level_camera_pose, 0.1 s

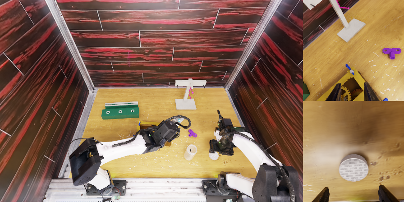R 369 822 291, 0 100 0, 99 0 -13, 68. L 104 696 394, 41 53 74, 71 33 -63, 28. Camera 885, -1 77 63, 100 1 0
R592705323500600500599500487068 L526674349541553574571533437028

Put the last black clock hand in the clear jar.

R592706323500600500599500487068 L523677351545569557549534420033
